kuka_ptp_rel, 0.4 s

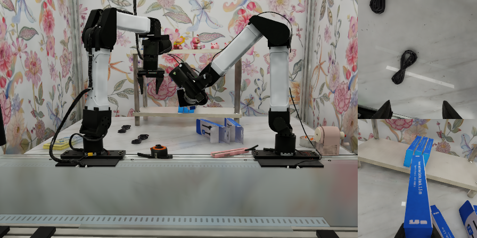R joints 73 93 48 4 64 29, 253 -9 156, 96 6 -29, 11 -98 15, 22. L joints -33 96 92 -83 -7 -49, 273 155 189, 12 7 -99, 29 -96 -3, 55. Camera -1071 -17 333, 98 4 -19, 4 -100 -1

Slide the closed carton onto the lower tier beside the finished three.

R: PTP_REL {A1 -10.21, A2 5.20, A3 0.52, A4 20.23, A5 -6.53, A6 -10.27}
R: GRIP(20.0)
L: PTP_REL {A1 -0.47, A2 -23.67, A3 -32.30, A4 16.90, A5 -0.37, A6 15.82}
L: GRIP(63.2)
